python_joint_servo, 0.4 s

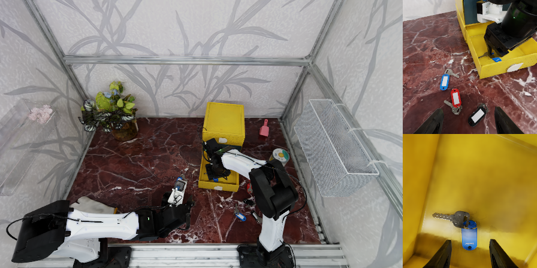R joints 30 107 69 -40 4 15, 337 -133 41, 21 3 -98, 22 -97 2, 48. L joints -74 82 37 -1 -45 -35, 200 13 122, 80 -30 -52, -35 -94 -1, 64. Camera -108 -49 898, 63 -1 -78, 0 -100 1
right.servo_j([0.518, 1.873, 1.204, -0.704, 0.075, 0.267])
right.gripper.move(0.048)
left.servo_j([-1.298, 1.432, 0.649, -0.020, -0.781, -0.610])
left.gripper.move(0.064)

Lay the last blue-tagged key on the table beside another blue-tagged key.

right.servo_j([0.512, 1.889, 1.212, -0.711, 0.059, 0.251])
right.gripper.move(0.049)
